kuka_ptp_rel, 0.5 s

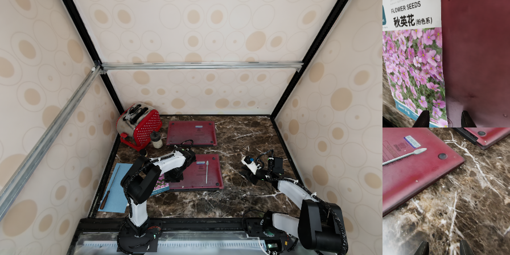R joints -7 71 25 -11 -42 -47, 267 -224 71, 48 62 -61, 79 -61 0, 33. L joints -38 107 67 -68 -17 -51, 224 188 39, -6 42 -91, 16 -89 -42, 32. Camera -105 66 907, 63 0 -77, 0 -100 0

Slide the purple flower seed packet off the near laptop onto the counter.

R: GRIP(34.1)
L: PTP_REL {A1 2.80, A2 -2.38, A3 -3.37, A4 2.00, A5 -0.69, A6 3.45}
